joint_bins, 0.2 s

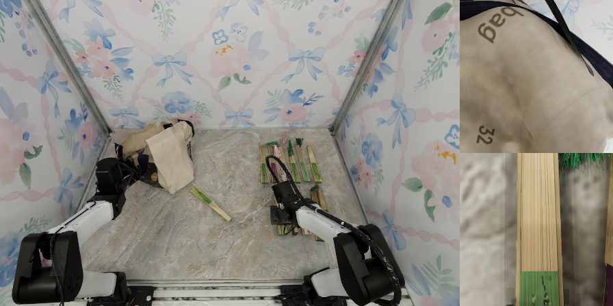R joints 19 80 36 -26 7 17, 268 -237 20, 36 0 -93, 0 -100 0, 29. L joints 3 80 39 22 -4 -117, 426 330 178, 94 10 -33, 25 47 85, 7. Camera -120 -40 889, 63 0 -78, -1 -100 0

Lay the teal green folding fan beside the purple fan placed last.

128 128 128 129 128 128 115 128 128 128 128 128 128 0
